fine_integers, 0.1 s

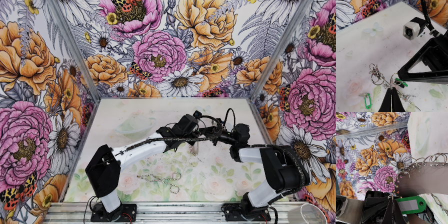R 329 -112 193, 34 94 -1, -16 5 -99, 1. L 318 -71 199, 59 -50 -64, -65 -76 0, 3. Camera -138 58 886, 65 0 -76, 0 -100 0
32868,-11247,19276,-15297,4079,-1405,141,31818,-7138,19935,24437,-8955,11488,264

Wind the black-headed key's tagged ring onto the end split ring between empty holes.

32855,-11248,19316,-15289,4052,-1430,0,31907,-7158,20158,24386,-8891,11631,0
